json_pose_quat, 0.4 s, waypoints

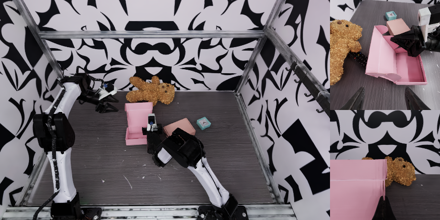R 451 2 110, 99 5 9, 5 -100 0, 1. L 466 180 192, 8 -81 -58, -99 -11 1, 60. Camera -120 -52 878, 63 -2 -78, -1 -100 1
{"right": {"position": [0.451, 0.002, 0.110], "rotation": [0.020, -0.673, -0.017, -0.740], "gripper": 0.001}, "left": {"position": [0.466, 0.180, 0.192], "rotation": [0.308, 0.664, -0.592, 0.336], "gripper": 0.060}}

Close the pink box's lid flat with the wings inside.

{"right": {"position": [0.460, 0.006, 0.111], "rotation": [0.023, -0.659, -0.020, -0.751], "gripper": 0.000}, "left": {"position": [0.484, 0.157, 0.187], "rotation": [0.313, 0.686, -0.583, 0.302]}}
